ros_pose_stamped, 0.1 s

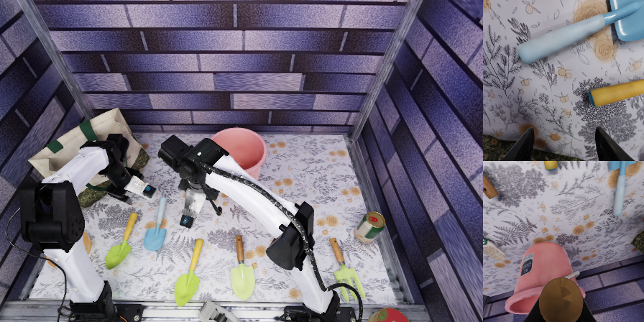R 286 30 233, 37 7 -93, 26 95 17, 22. L 360 297 85, 4 -9 -100, -93 37 -7, 60. Camera -142 -85 881, 64 1 -77, 1 -100 0
right_pose: {position: {x: 0.2856, y: 0.0299, z: 0.2334}, orientation: {x: 0.148, y: 0.971, z: 0.063, w: 0.179}}
right_gripper: {position: 0.0220}
left_pose: {position: {x: 0.3604, y: 0.2967, z: 0.0852}, orientation: {x: 0.560, y: -0.827, z: 0.048, w: 0.009}}
left_gripper: {position: 0.0601}

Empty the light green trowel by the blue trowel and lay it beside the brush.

right_pose: {position: {x: 0.3154, y: 0.0198, z: 0.2419}, orientation: {x: 0.166, y: 0.967, z: 0.090, w: 0.172}}
right_gripper: {position: 0.0000}
left_pose: {position: {x: 0.3604, y: 0.2967, z: 0.0850}, orientation: {x: 0.560, y: -0.827, z: 0.047, w: 0.009}}
left_gripper: {position: 0.0603}
